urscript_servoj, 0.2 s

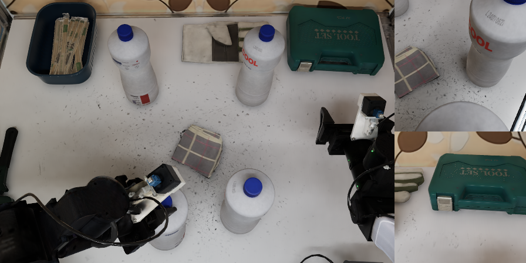R joints -3 64 18 29 -3 -1, 348 -314 153, 96 1 -28, 1 -100 0, 90. L joints -64 53 59 -50 -4 -3, 135 59 253, 37 -62 -69, -86 -50 -1, 30. Camera -1 -2 854, 40 1 -92, 0 -100 -1
servoj([-0.0573, 1.1178, 0.3123, 0.5146, -0.0542, -0.0244]) # right
rq_move(2) # right
servoj([-1.1245, 0.9288, 1.0336, -0.8786, -0.0719, -0.0512]) # left
rq_move(171) # left

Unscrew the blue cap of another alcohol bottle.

rq_move(1) # right
servoj([-1.1234, 0.9068, 1.0625, -0.8538, -0.0676, -0.0542]) # left
rq_move(216) # left
